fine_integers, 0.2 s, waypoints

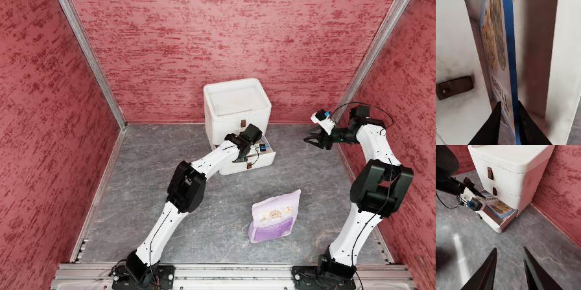R 474 -320 212, 45 69 -57, 84 -54 1, 42. L 492 -32 89, 59 2 -81, -80 -12 -59, 28. Camera -123 60 879, 64 -1 -77, 0 -100 1
47445,-31993,21196,-21435,-11822,-11335,4211,49220,-3152,8906,-19786,17478,-6276,2822

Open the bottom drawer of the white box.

47437,-31988,21167,-21544,-11731,-11303,4214,48081,-3350,8029,-20232,18153,-5582,2896
